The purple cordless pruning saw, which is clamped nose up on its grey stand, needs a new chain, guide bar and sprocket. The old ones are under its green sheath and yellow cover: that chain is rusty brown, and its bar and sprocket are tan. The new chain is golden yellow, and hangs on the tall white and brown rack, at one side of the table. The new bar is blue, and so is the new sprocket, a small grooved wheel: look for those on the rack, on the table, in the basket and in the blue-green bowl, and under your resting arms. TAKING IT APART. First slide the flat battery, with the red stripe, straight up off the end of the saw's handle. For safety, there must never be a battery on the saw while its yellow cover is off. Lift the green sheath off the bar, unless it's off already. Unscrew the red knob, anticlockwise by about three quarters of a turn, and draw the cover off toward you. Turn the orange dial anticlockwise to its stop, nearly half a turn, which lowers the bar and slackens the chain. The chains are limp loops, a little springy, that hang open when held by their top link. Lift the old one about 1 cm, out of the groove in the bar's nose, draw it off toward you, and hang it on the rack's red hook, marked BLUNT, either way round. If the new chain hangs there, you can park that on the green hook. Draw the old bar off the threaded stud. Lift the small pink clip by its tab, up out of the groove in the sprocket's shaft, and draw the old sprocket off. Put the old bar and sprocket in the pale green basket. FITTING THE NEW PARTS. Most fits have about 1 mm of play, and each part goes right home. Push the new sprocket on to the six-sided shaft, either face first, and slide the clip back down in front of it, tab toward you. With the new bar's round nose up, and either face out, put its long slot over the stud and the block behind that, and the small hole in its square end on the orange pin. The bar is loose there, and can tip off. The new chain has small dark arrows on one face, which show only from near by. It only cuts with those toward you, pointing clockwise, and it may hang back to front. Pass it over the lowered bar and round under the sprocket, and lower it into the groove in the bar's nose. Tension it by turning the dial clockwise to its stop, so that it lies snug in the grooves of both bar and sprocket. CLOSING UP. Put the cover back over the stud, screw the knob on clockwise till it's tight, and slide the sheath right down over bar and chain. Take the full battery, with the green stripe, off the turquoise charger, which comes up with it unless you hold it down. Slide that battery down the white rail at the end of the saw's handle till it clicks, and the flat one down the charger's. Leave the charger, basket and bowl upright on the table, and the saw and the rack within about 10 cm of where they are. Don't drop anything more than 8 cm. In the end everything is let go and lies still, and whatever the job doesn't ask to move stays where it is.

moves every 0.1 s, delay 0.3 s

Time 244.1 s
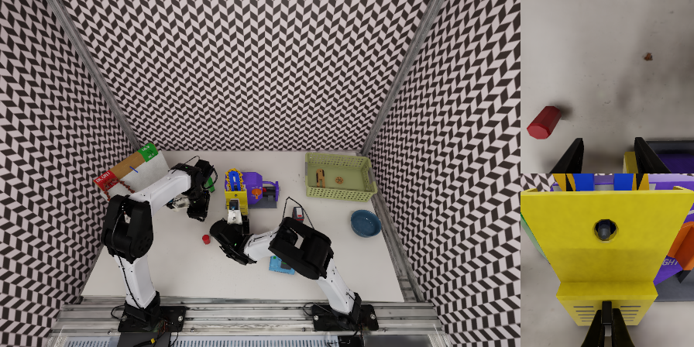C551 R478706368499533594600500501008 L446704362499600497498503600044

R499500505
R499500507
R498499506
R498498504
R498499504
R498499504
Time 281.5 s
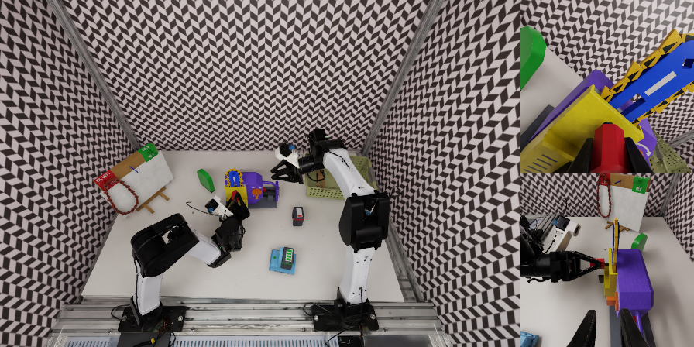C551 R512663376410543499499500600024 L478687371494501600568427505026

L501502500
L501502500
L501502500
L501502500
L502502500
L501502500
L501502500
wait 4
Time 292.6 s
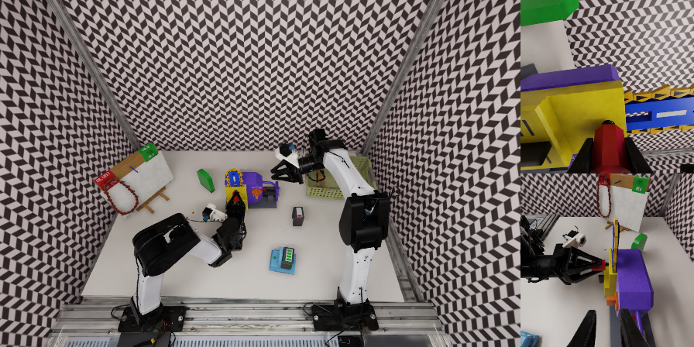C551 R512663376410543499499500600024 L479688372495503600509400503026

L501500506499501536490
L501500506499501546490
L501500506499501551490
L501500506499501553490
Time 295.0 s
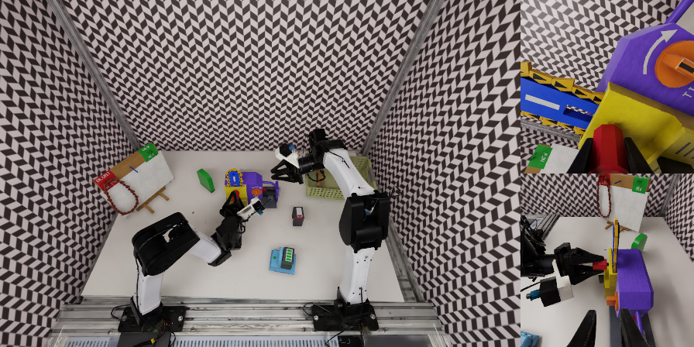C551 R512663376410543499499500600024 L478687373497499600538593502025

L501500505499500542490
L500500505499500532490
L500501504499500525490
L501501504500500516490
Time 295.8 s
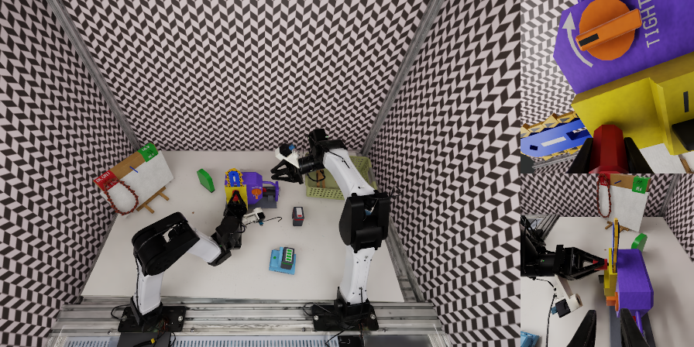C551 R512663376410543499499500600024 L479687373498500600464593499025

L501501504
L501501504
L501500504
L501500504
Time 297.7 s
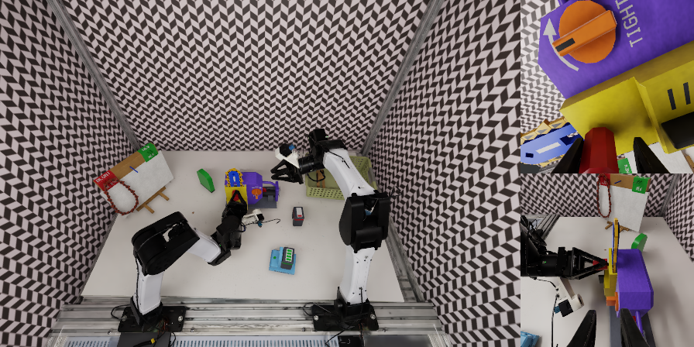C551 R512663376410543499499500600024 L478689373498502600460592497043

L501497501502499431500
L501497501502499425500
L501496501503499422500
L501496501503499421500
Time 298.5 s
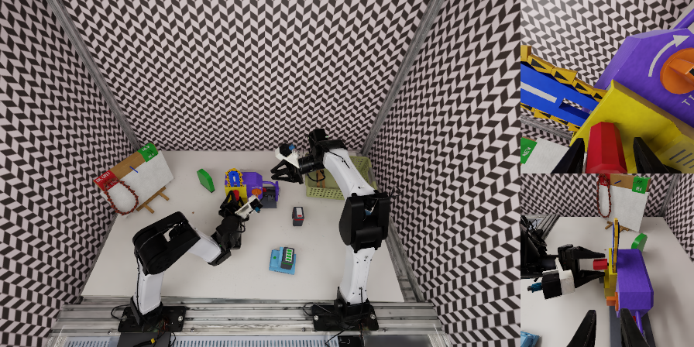C551 R512663376410543499499500600024 L478689373496500600564577502043

L502496500502500421500
L502496500502500421500
L502496500502500421500
L501496500502500421500
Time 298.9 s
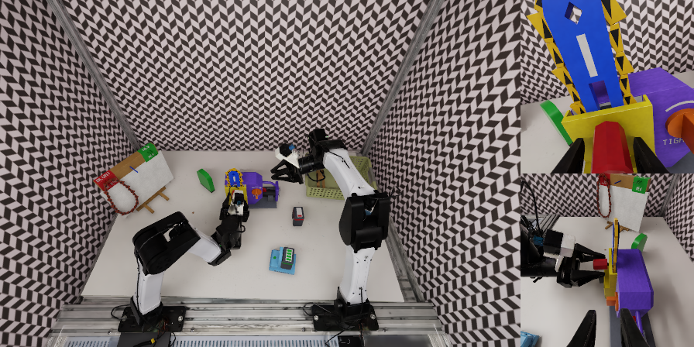C551 R512663376410543499499500600024 L478689373495501600599513505043

L501496500502500430500
L501496500502500439500
L501497500502500453500
L501497500501500463500
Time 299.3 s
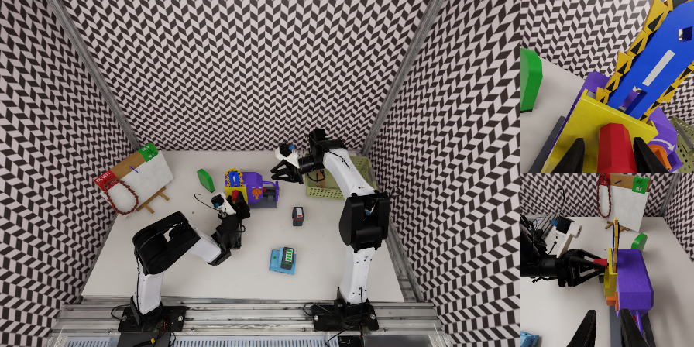C551 R512663376410543499499500600024 L478689373494502600581441506043

L501498500500500477500
L501499501500500487500
L501499501500500494500
hold
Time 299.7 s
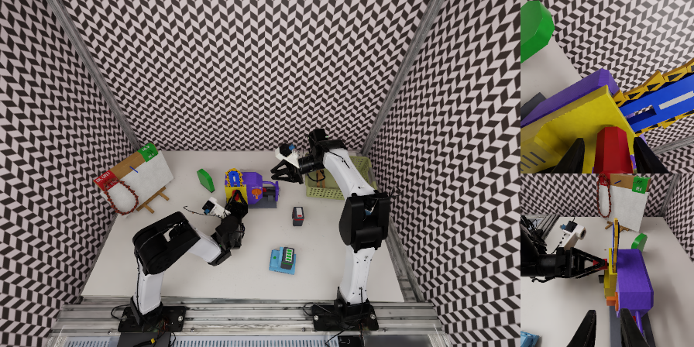C551 R512663376410543499499500600024 L478688373494502600548412505043

L502499500500500500473
L502499500500500501473
L501499500500500501485
L500502501499500502491
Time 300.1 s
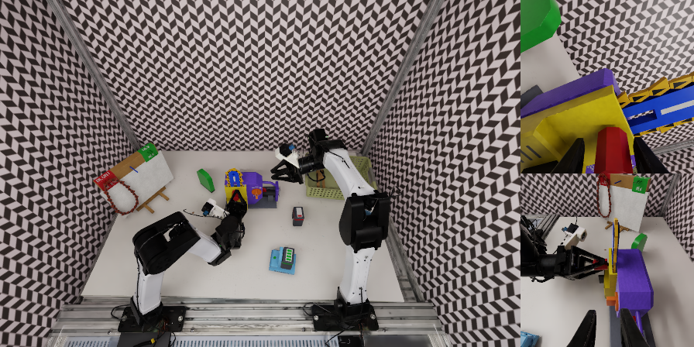C551 R512663376410543499499500600024 L478688373495502600537407504037

L500502501499500502491
L500502500499500502491
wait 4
L500501500499500510490
L500501501499500517490
L500501501498500523490
L501501500498500526490
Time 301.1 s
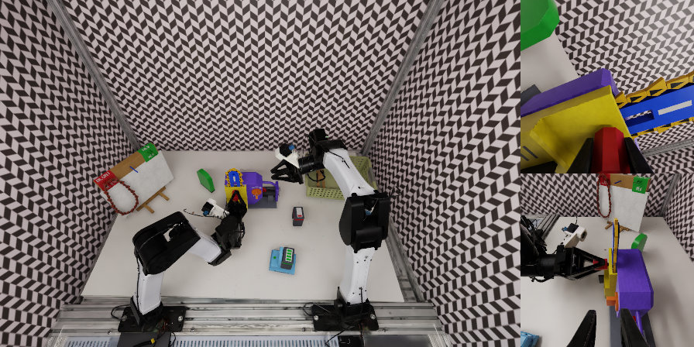C551 R512663376410543499499500600024 L478688373495502600536407503026

L501501500498500528490
L501501500499500529490
L500502501499500530490
L501502500499500530490
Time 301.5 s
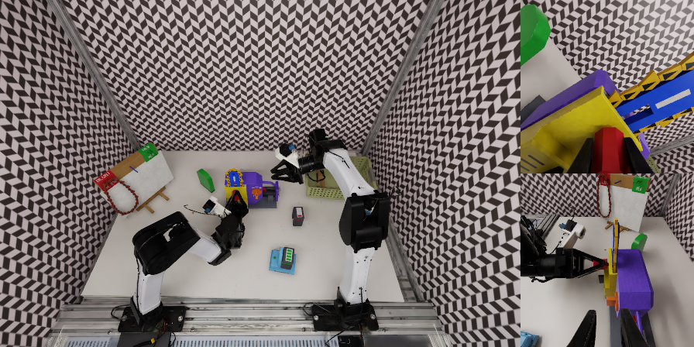C551 R512663376410543499499500600024 L478688374494502600554416504026

L501502500499500530490
L501502500499500529490
L500502501499500529490
L500502501499500529490
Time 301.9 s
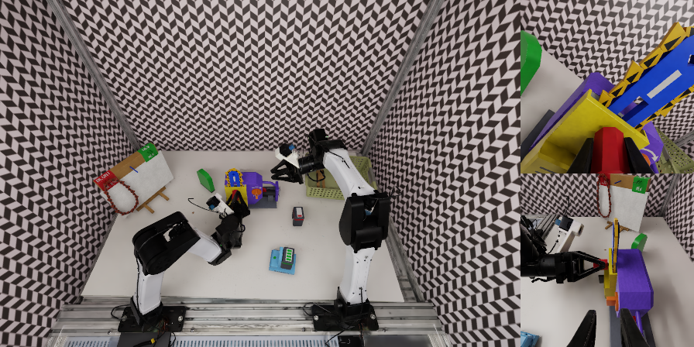C551 R512663376410543499499500600024 L478688374494501600575434505026

L500502500499500529490
L501502500499500529490
L501502500499500529490
L500502500499500529490
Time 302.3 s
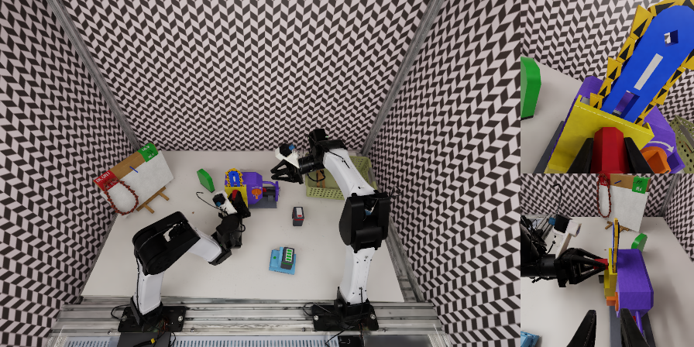C551 R512663376410543499499500600024 L478687374494500600590457506026

L500502500499500529490
L500502500499500529490
L500502500499500528490
L500502500499500528490
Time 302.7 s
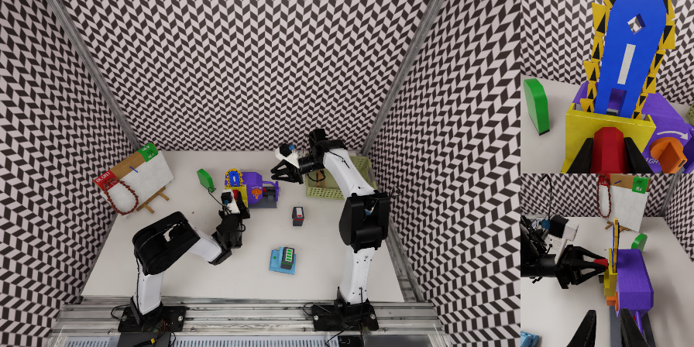C551 R512663376410543499499500600024 L478687374494500600598483506026

L500502501499500528490
L500502501499500529490
L500502500499500529490
L500502500499501528490
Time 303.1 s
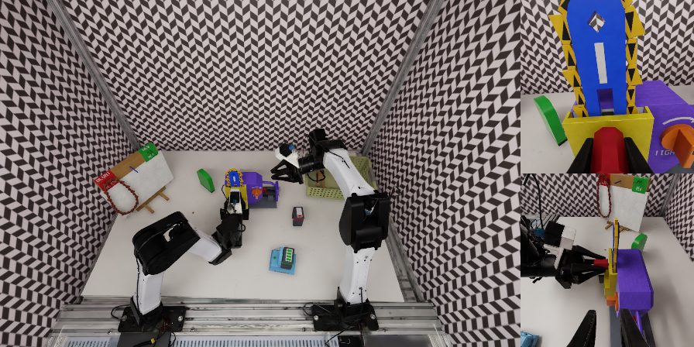C551 R512663376410543499499500600024 L478687374494499600599510506026

L500502500499501528490
L500502500499501528490
L501502500499501528490
L501502500499500528490
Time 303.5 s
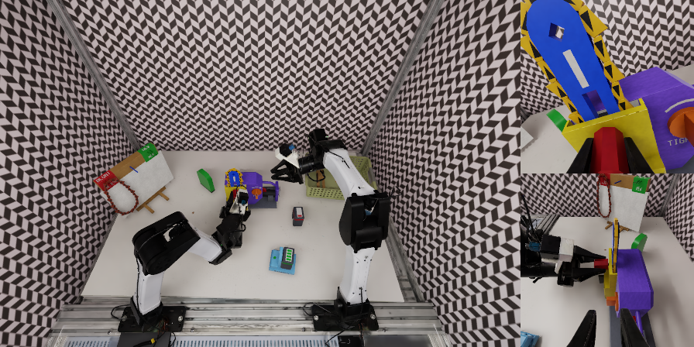C551 R512663376410543499499500600024 L479687374495499600594534505026

L501502500499500528490
L500502500499500528490
L500502500499500528490
L500502500499500527490
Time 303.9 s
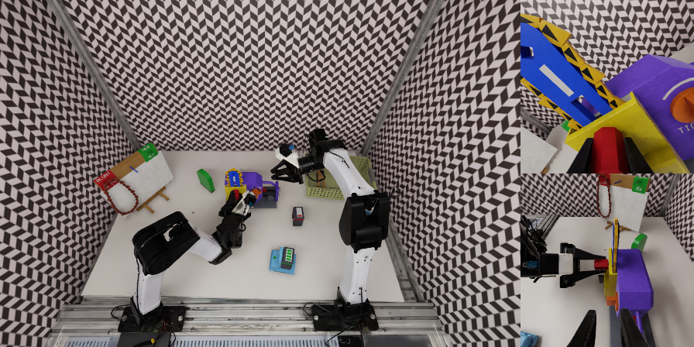C551 R512663376410543499499500600024 L479687374496499600579561504026

L500501500499500527490
L500501500499500527490
L500502500499501527490
L500502500499501527490
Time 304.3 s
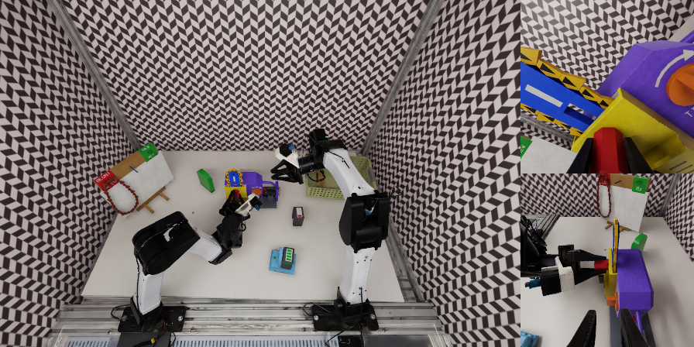C551 R512663376410543499499500600024 L479687374496499600559580503026

L500501500500501528490
L500501500500501528490
L501501500500501527490
L500501500500501527490
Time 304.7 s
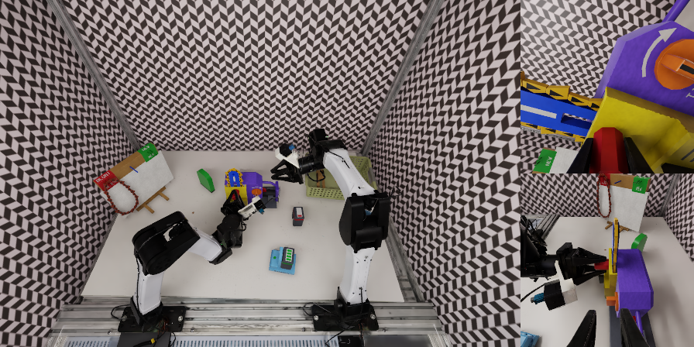C551 R512663376410543499499500600024 L479687374497499600536593502026

L500501500500501526490
L500501500500500526490
L500501500500500526490
L500501500500500526490
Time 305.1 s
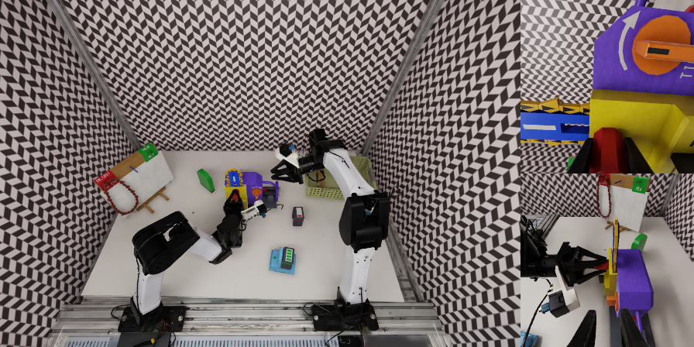C551 R512663376410543499499500600024 L479687374497500600511599501026

L500501500500500526490
L500501500500500526490
L500501500500500519490
L500501500500500512490
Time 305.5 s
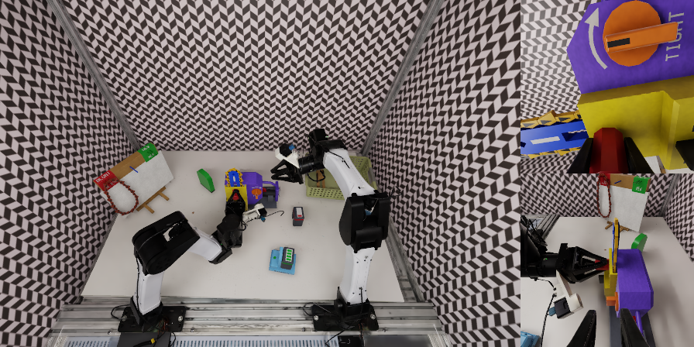C551 R512663376410543499499500600024 L479687374498500600481598499026

L500501500500500506490
hold
hold
L500501500501500500518
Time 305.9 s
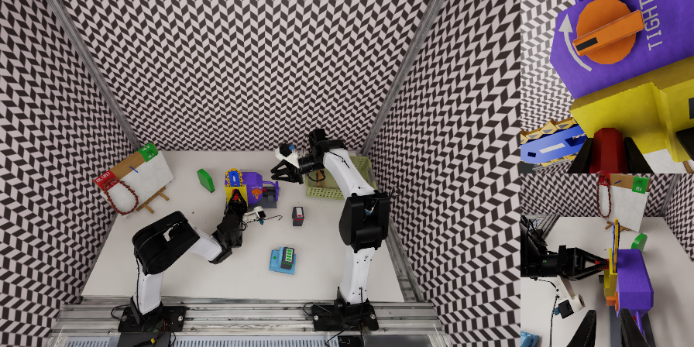C551 R512663376410543499499500600024 L479687375498501600464593499026

L500501500501500500518
L500500500501500499514
L500497500501500497500
L500495500502500496500
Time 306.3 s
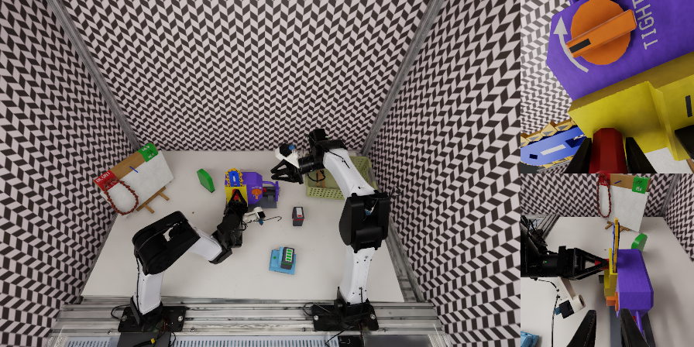C551 R512663376410543499499500600024 L479688375498501600460592498035

L500495499502500496500
L500495500502500485500
L500495500502500475500
L500496500502500456500
L500496500503500441500
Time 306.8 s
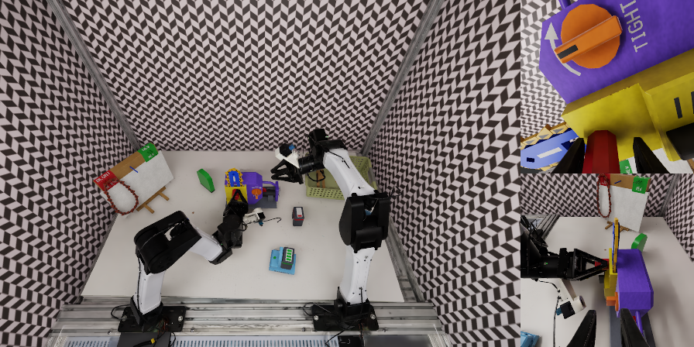C551 R512663376410543499499500600024 L479689375498502600460592498042

L500496500503500430500
L500496500503500425500
L500496500503500422500
L500496500503500420500
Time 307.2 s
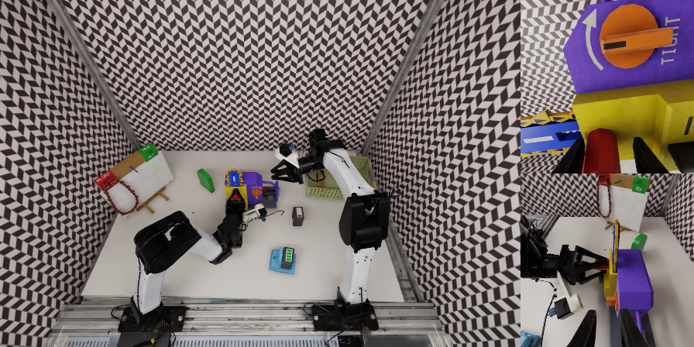C551 R512663376410543499499500600024 L479689375498501600489599499042

L500496500503500420500
L500496500503500420500
L500496500503500420500
L500496500503500419500
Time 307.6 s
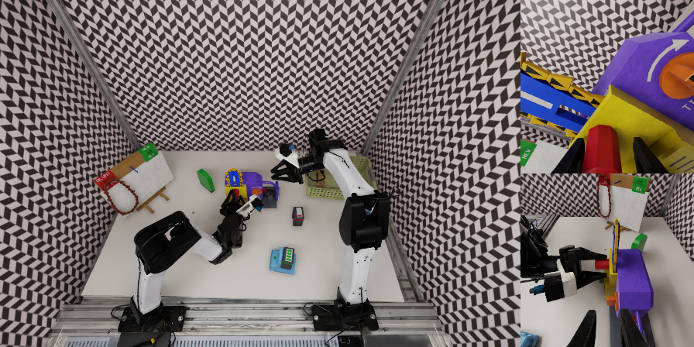C551 R512663376410543499499500600024 L479689375496500600563577502042

L500496500503500419500
L500496500503500420500
L500497500503500420500
L500497500503501420500
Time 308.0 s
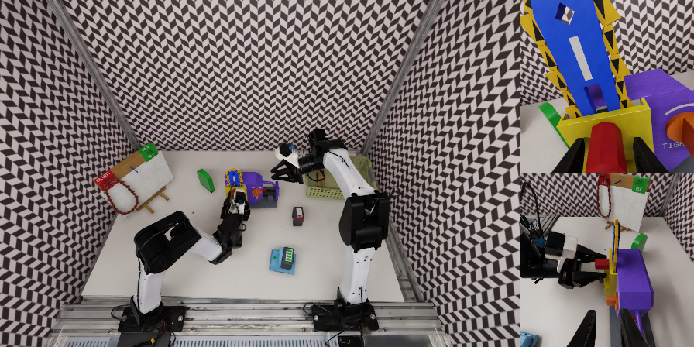C551 R512663376410543499499500600024 L479689375494501600599513505042

L500497500502501429500
L500498500502501439500
L500499500501501453500
L500499500501501463500
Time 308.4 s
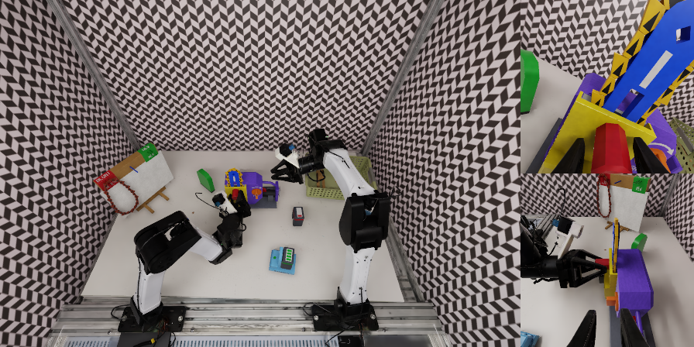C551 R512663376410543499499500600024 L479688375494501600581441506042

L500500500500501476500
L499500500500500486500
L499500500500500494500
hold
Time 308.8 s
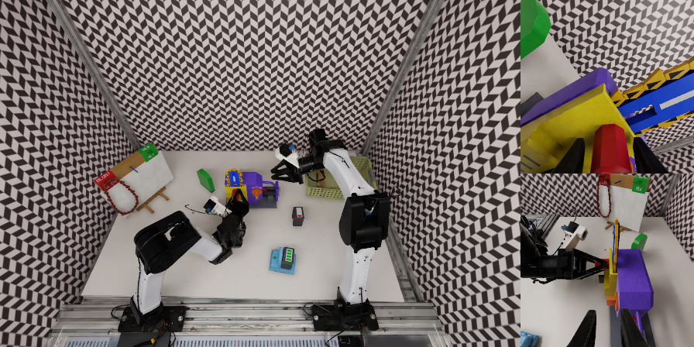C551 R512663376410543499499500600024 L479688375495502600545411504042

L499500500500500499474
L499500500499500500474
L499500500499500500485
L499501500499500501491
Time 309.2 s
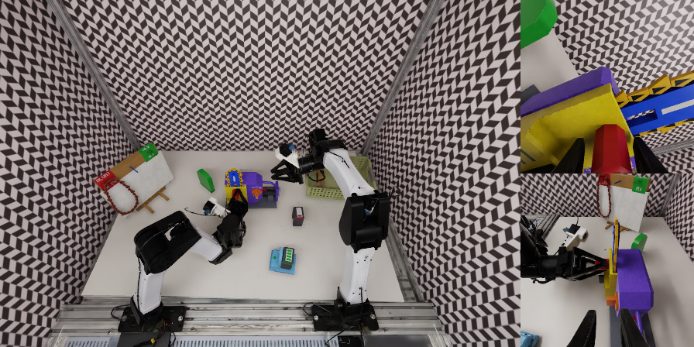C551 R512663376410543499499500600024 L479688375495502600538407504042

L499501500499500501491
L499501500499500501491
hold
hold
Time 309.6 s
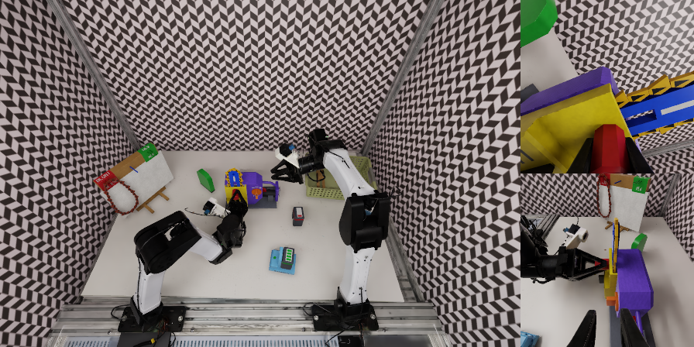C551 R512663376410543499499500600024 L479688375495502600536407504026

hold
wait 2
L499501500500500509490
L499501500499500517490
L499501500499500524490
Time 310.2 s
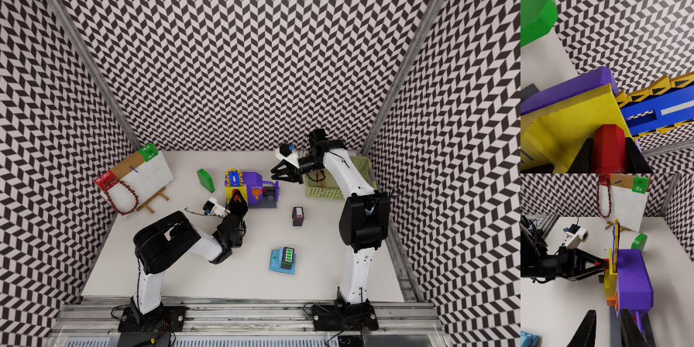C551 R512663376410543499499500600024 L479688375495502600536407504026

L499501500499500528490
L499501500499500531490
L500500500500500500490
L500500500500500500490
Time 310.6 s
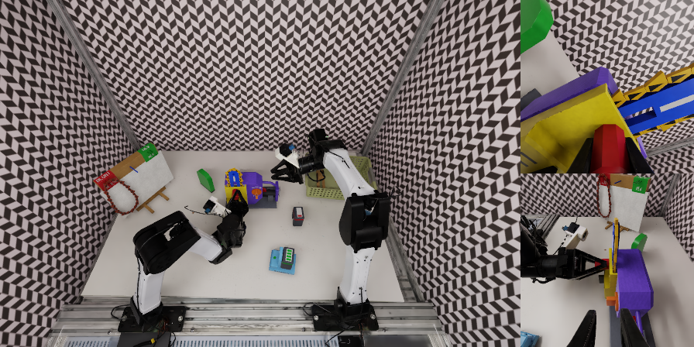C551 R512663376410543499499500600024 L479688375495502600545411504026

hold
hold
hold
L500500500500500500518
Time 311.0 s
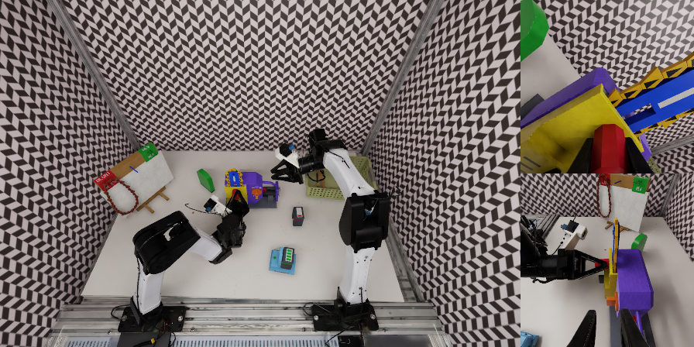C551 R512663376410543499499500600024 L479688375495502600551414505026

L500500500500500500518
L500499500500500499514
L501498499
L501497499
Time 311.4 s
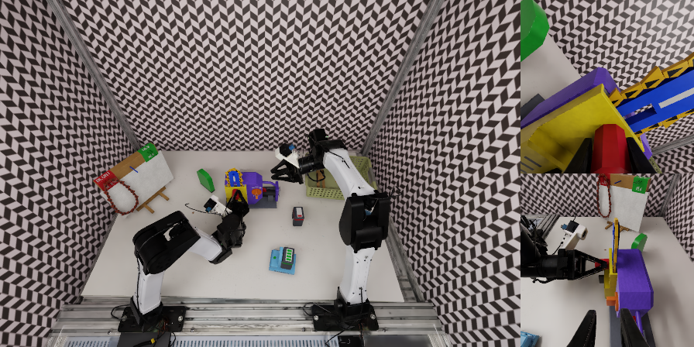C551 R512663376410543499499500600024 L479688375495503600551414505035

L501497499
L501497488
L502497476
L486491474500504505500
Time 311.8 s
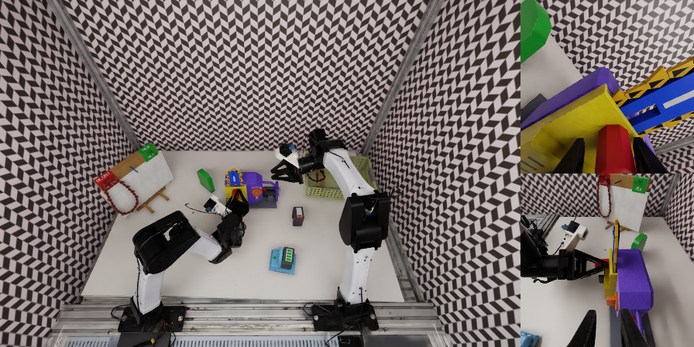C551 R512663376410543499499500600024 L479689375494504600551414506042

L475484477500508512500
L459484493499514521540
L453491508498520529540
L458506517498527535532
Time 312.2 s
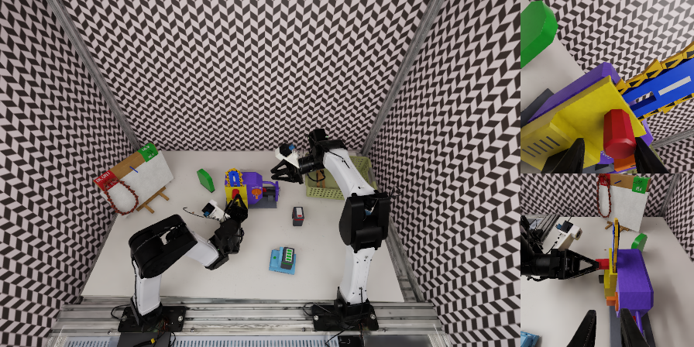C551 R512663376410543499499500600024 L477689368498505600554416505043

L470519517497534538511
L483529517498539539506
L488531518499542538500
L489530522502544537500
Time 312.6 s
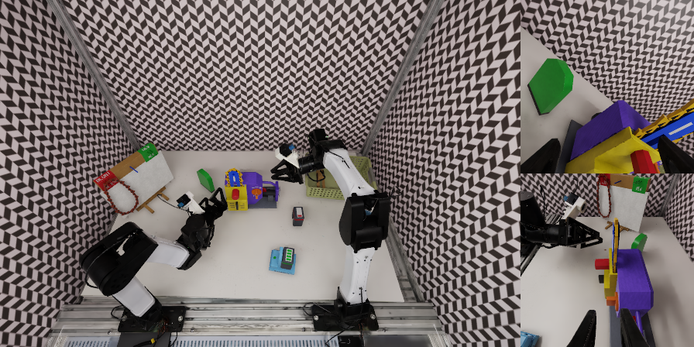C551 R512663376410543499499500600024 L455684371507507600572430500089

L489530528503545536500
L487528535505545536500
L485527537506545535500
L491529535506541531500
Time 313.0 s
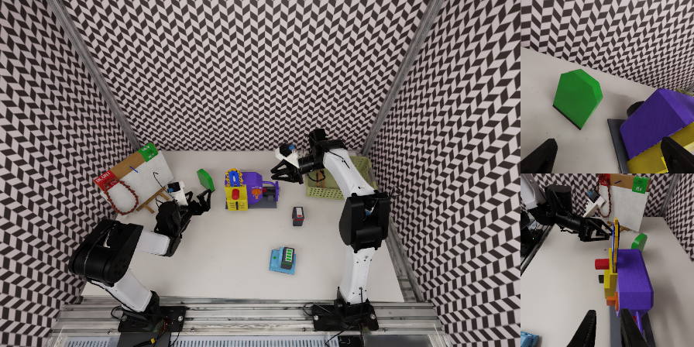C551 R512663376410543499499500600024 L441692380531518593588458479092

L498533532504536526500
L507531514500526517500
L511525500498517509500
L510517492498510504500
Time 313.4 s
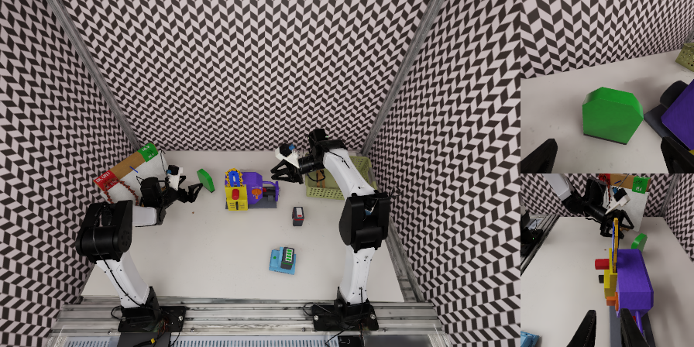C551 R512663376410543499499500600024 L430696397553527580584489447092

L507511496499507502500
L505508499500505501500
L504507500500504501500
L503505501
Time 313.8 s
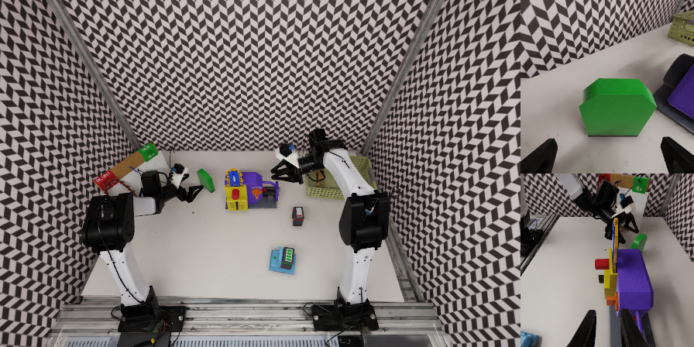C551 R512663376410543499499500600024 L431701400562534571576497435092

L502502502
L501499502
L501499502
hold
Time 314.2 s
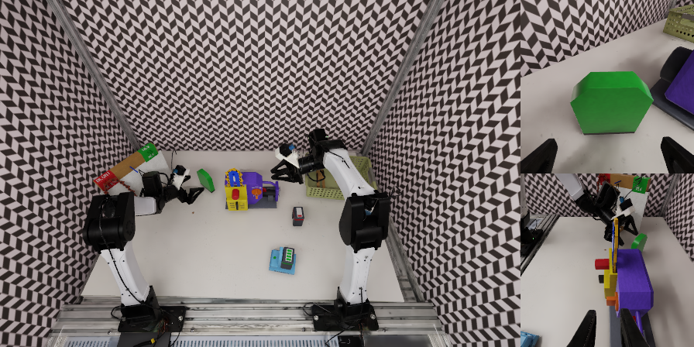C551 R512663376410543499499500600024 L432703399564535569574497433092

hold
hold
hold
hold
